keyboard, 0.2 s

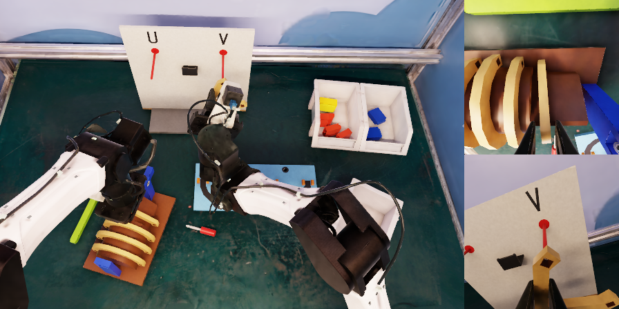R -13 662 506, -1 1 100, 94 34 0, 13. L -193 778 286, -1 100 0, 29 0 96, 21. Camera 859, 3 88 48, 100 -3 0

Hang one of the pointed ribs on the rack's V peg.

R> w3 x13 L> x1
